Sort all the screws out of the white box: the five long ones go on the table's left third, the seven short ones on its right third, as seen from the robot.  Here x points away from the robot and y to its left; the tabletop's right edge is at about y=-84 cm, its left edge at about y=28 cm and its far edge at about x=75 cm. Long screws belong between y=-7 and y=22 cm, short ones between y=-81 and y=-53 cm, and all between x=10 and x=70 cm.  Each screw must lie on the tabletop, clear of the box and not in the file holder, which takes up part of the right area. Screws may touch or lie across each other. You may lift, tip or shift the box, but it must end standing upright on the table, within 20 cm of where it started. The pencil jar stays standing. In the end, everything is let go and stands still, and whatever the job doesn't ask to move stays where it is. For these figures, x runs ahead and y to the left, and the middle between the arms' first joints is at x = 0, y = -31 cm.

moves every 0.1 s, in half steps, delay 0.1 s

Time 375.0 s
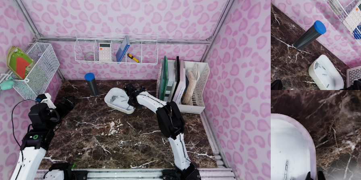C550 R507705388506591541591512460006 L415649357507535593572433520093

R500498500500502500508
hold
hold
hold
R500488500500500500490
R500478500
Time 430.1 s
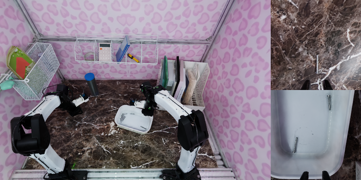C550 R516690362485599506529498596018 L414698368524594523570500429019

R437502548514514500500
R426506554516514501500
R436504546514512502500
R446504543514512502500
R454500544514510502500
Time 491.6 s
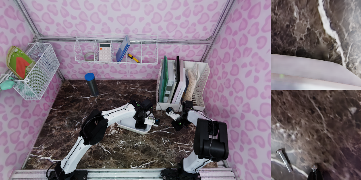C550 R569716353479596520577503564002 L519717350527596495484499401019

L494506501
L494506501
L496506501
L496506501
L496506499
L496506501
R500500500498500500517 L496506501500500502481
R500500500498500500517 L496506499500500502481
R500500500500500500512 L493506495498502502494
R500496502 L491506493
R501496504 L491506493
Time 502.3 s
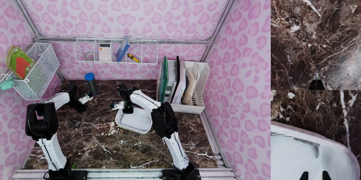C550 R489707374486599510500490599018 L413713381517596522577501436003

R496540503 L501518492
R500546498 L502520489
R501548496 L502520488
R501546496 L502520489
R501544496 L502520489
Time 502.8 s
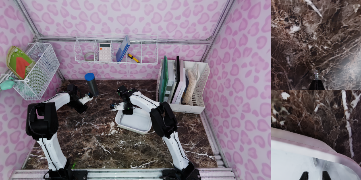C550 R488710375485598511500489599018 L413715381517596522577501436003

R501544496 L500520490
R503542495 L500518490
R501538494 L502516489
R503532493 L502512489
R503528493 L502512489
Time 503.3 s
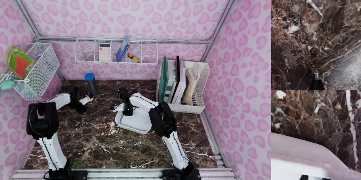C550 R488713376485598512501488599018 L413716381517596522577501436003

R503526493 L502510489
R505526491 L502510489
R505526491 L501508492
R505524493 L501506494
R501514496
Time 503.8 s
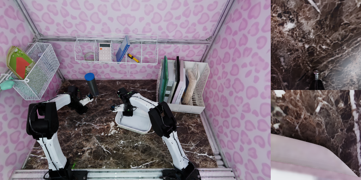C550 R488716375486598510502490599018 L414717380517596521577500436003

R500504498
hold
hold
hold
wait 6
R500502498500500502481 L500498502500500500518
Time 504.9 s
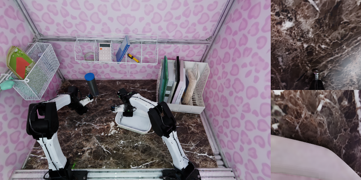C550 R488716375486598510502490599018 L414718380517596521577500436003

R500502498500500502481 L500498502500500500518
R500502502502500500495 L500498502500500500513
R503502504
R503502504
R503502504
R503460504 L500460502
R503418504 L500420500
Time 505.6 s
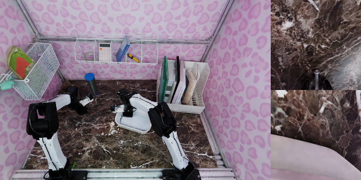C550 R488716374485598510502491600002 L414717379517597520577500436019

R503380504 L501384504
R501350506 L500360502
R506380499 L501388496
R515420490 L502430488
R520454483497500494498 L503470479
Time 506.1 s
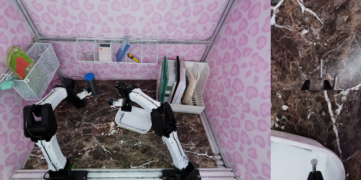C550 R486702376484598511503490599002 L413700382517596522577501437019

R514458488 L502482486
R508456497 L501482494
R506454499 L502480498
R503456504506500501498 L500480500
R501462504507500503498 L500480502
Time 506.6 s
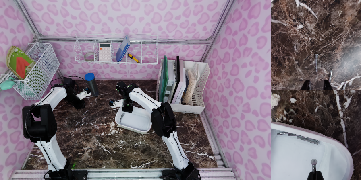C550 R488700374486599508502493600002 L414700380517597518577499437019

R501470504507500503498 L501484504
R501484504 L501492504
R503496504
R500506502
R500508502
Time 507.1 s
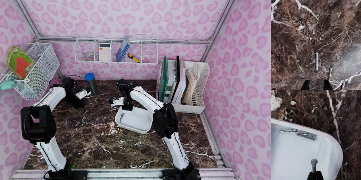C550 R488695375485598511503489599002 L414698380517597520577500437019

R500508502
R500508502
R500508500
R500508500
R502508500
R502508500
R502508500
R526496486498506498498 L522496499498498500500
R551486474496512499498 L544492497496494501500
R567472463498516498498 L558488495494492503500
R574450468503520504498 L567486491494490503500
R577444472507522505498 L563486488493488505500
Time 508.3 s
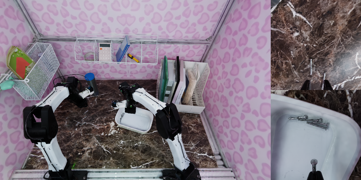C550 R497696368489599507507494600002 L422697381516597520578500437019

R573454474505522505498 L555484487493484505500
R573468472503522504498 L555482487493484505500
R574480470503522504498 L555482487493484505500
R576484466501522504498 L554486485493484507500
R576484466503522504498 L554490485493484507500
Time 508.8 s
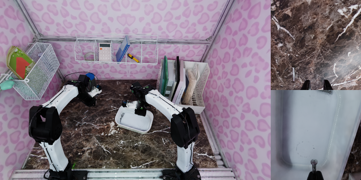C550 R513690360489599508519495598002 L435692380513597519581500442019

R574486470503522506498 L554494483493482507500
R572492468503522504498 L552496486493482507500
R572500468503522504498 L553500488491482507500
R572506466503520504498 L553504488491482509500
R572508466501520504498 L551514488489484510500
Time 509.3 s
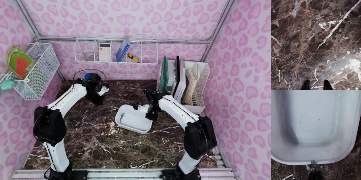C550 R529690353490599509533495594002 L449687379512597521585501447019

R570514469501520506498 L552524484489484510500
R568518469503520506498 L552526486489484510500
R566524467503518506498 L551524488492482511500
R562528468503516506498 L553528490494482511500
R560532472503514508498 L551532490494482511500
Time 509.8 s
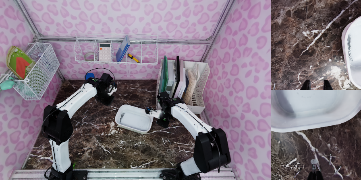C550 R546694345492599509547496588002 L463686377508598520588502452019

R556534473503514508498 L549536490494484511500
R557538475503512508498 L549540492496484511500
R553540475503512508498 L547544493498484511500
R549538478503510506498 L543546493498484511500
R530526487505506505498 L528540498498486511500
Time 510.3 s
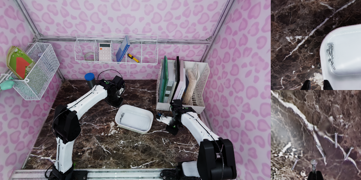C550 R560703338492599508559498581002 L475690375505598520591504458019

R523522492505504505498 L520538501499488508500
R521520493505502507498 L514536502499488508500
R523520490505504505498 L516538501501490508500
R519518489505502505498 L519538503501492508500
R511514494505500505498 L516538501499494508500
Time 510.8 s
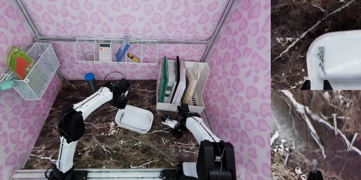C550 R566707335492599510563498578002 L480692374504598521593504462019

R510512496505500505498 L511534504499494508500
R507510495503500506498 L509532505499494508500
R507510493503502506498 L507532503501496508500
R507510493 L507532503500496510500
R505510493 L506534501500496510500
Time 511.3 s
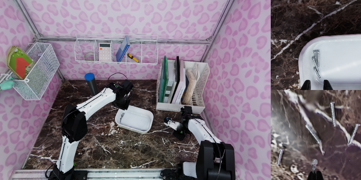C550 R569710334492599511565497576002 L484693374503597522593505464019

R501506496 L502534502500496510500
R498504498 L496532499498498511500
R494502499 L494528501499498508500
R494502499 L494528501497498509500
R493502497 L494528501497498509500
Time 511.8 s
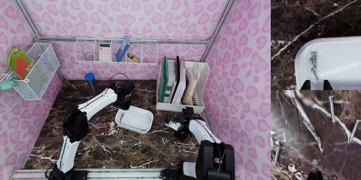C550 R570710334491599511565497576002 L484694374503597522594505465019

R493502497 L492528501497498509500
R495502497 L494526501497498509500
R496500501 L496516499
L498506498
hold
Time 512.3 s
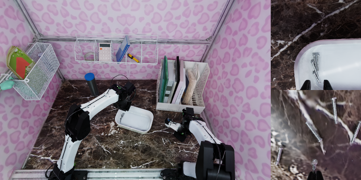C550 R569710334489599512564498577002 L484698375499598521594508466019

hold
hold
hold
R500506500 L498524500500498500490
R500512500 L498550502500496500490
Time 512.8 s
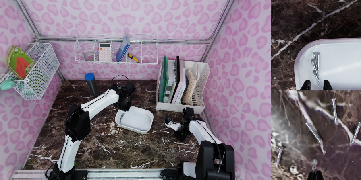C550 R569710334489599512564498577002 L484698375499598521594509466015

R500516500 L498572500500496500495
R500516500 L498576500
R500514500 L501568504
R500512500 L503544508
R500514498 L503536508
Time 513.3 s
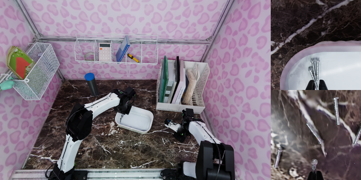C550 R569712334489599513564497577002 L483709374498598521594509467009

R500516498 L501534506
R499518496 L498538502
R500516498 L496540499
R500512498 L496532499
R500514498 L496528499
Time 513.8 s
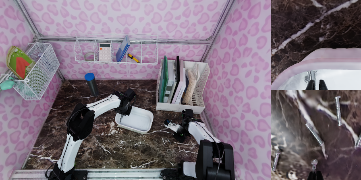C550 R569714334489599513564497577002 L484713375499598522594508468009

R500516498 L496528499
R499518496 L493532497
R500516498 L493534495
R500512498 L493528495
R500510498 L493520497
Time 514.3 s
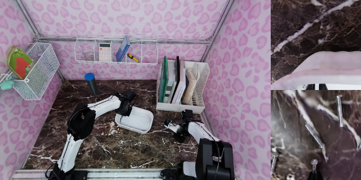C550 R569715334489599513564497577002 L484715375499598522594508468009

R500508498 L493516497
R499508496 L493516497
R501508496 L493516495
R501508496 L493514495
R500504498 L493510497
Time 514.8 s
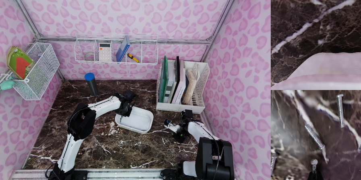C550 R569716334489599512564498577002 L484716375499598522594508468009

L493510497
L495510495
L495510495
L495510495
L495510495
L495510495
L495510495
L495510495
L495510495
L503510493498502500500
L509510493
L514510488497502496500
L522510484495502495500
L525510480495502493500
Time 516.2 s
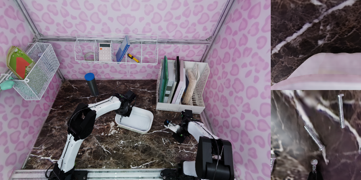C550 R569716334489599512564498577002 L484716375498597523594509468009

L530510475493502491500
L526502474493504491500
L524492472491504491500
L516478473491504491500
L512464472490504489500
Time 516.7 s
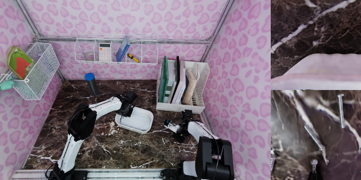C550 R569716334489599512564498577002 L486716375499597524595508468009

L508448470490506489500
L503432469492506489500
L503434477496504490500
L506438487500504490500
L507452491501504492500
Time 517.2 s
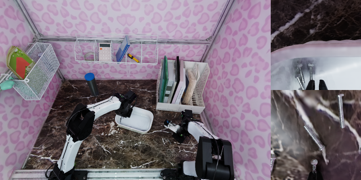C550 R569716334489599512564498577002 L485712371502598519594505467009

L507462491499504492500
L507462493499504492500
L507462495501504492500
L506464499503502493500
L507470503503502493500
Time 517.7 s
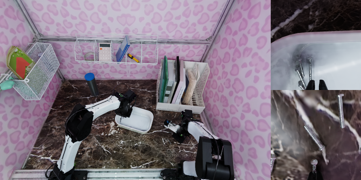C550 R569716334489599512564498577002 L486710370504598518594503467009

L505484503
L502496502
L503500504
L503498504
L503498506
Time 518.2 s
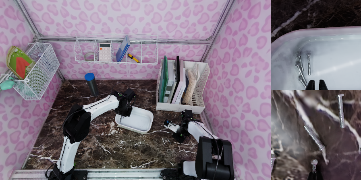C550 R569716334489599512564498577002 L486708370505598518594501466009

L503500504
hold
L500506500
L498506500
L498506500
L500504500
L489518506497496507506
L481530511496494511506
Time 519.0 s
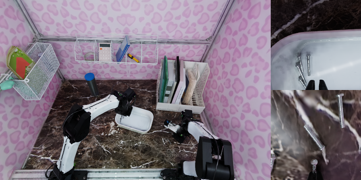C550 R569716334489599512564498577002 L487707370506598519594501466012

L480534511496494511500
L479546507496494511500
L478548503496494511500
L484546502497496509500
L486548500497496509500
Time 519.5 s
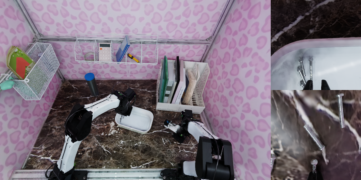C550 R569716334489599512564498577002 L486710372504598519594502467014

L486550498497496507500
L483550497497496507500
L485552496497496507500
L486548498497496507500
L486540500497496507500
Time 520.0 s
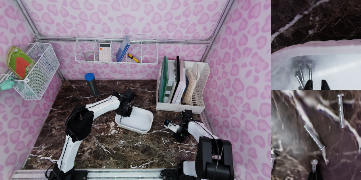C550 R569716334489599512564498577002 L486713372504598519594502467014

L486536498497498509500
L485532496495496507500
L483532497495496509500
L483532497495496509500
L485528496497498507500
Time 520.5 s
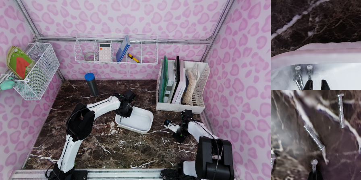C550 R569716334489599512564498577002 L485716372502598518594504467014

L489516498
L491510497
L491510497
L491510497
L491510497
L491510497
L491510497
L491510497
L491510497
L491510497
L491510497
L499510494
L507510491
L508506489
L508504487
L504490487
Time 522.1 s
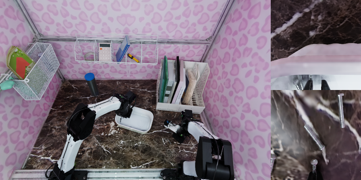C550 R569716334489599512564498577002 L485716372501598518595505468014

L503476483
L504476485
L506478487
L506478487
L506478487
L506476487
L506478487
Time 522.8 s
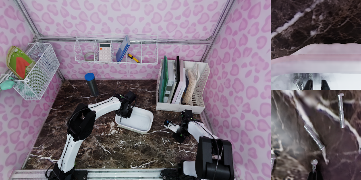C550 R569716334489599512564498577002 L485716371500598518595506469014

L509478491
L510478496
L511478506503500495500
L509480509505500493500
L510482511505500493500
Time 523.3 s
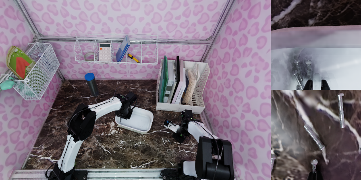C550 R569716334489599512564498577002 L485715369498599516595507468014

L507488507503500495500
L505496503
L502500502
hold
hold
L502502502500500500520
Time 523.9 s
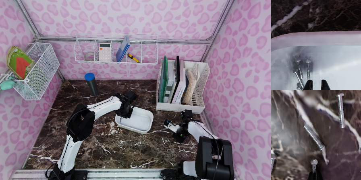C550 R569716334489599512564498577002 L485713369500599517595506468014

L500502502500500500520
L500502502500500500511
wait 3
L501508504
L503512508
L503516508
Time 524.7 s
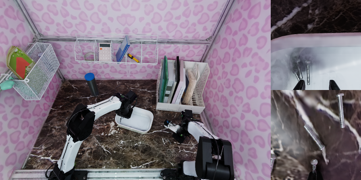C550 R569716334489599512564498577002 L486713370501598517595505468033

L501524506
L498536500
L497544496
L495544495495500505500
L493544491493500505500
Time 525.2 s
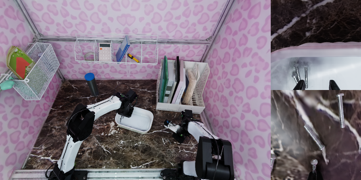C550 R569716334489599512564498577002 L488712372503598520595504468033

L490544487493500507500
L488544488491500507500
L488546486491500507500
L486544486491500507500
L488540486491500507500
